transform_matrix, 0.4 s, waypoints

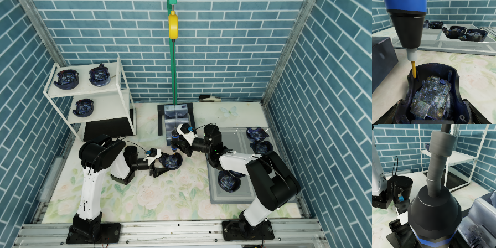R 329 -14 188, 37 91 -20, 93 -38 3, 33. L 304 28 30, 16 -97 -17, -99 -17 0, 76. Camera -148 -47 896, 62 -2 -78, -2 -100 1
right matrix: 0.047 0.926 0.375 0.329 0.195 -0.376 0.906 -0.014 0.980 0.031 -0.199 0.188; gripper: 0.033
left matrix: 0.028 -0.986 0.164 0.304 -0.170 -0.166 -0.971 0.028 0.985 -0.001 -0.173 0.030; gripper: 0.076

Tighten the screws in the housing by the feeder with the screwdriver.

right matrix: 0.052 0.927 0.372 0.327 0.198 -0.375 0.906 -0.006 0.979 0.026 -0.203 0.177; gripper: 0.020
left matrix: 0.050 -0.984 0.170 0.306 -0.177 -0.177 -0.968 0.030 0.983 0.018 -0.183 0.028; gripper: 0.064
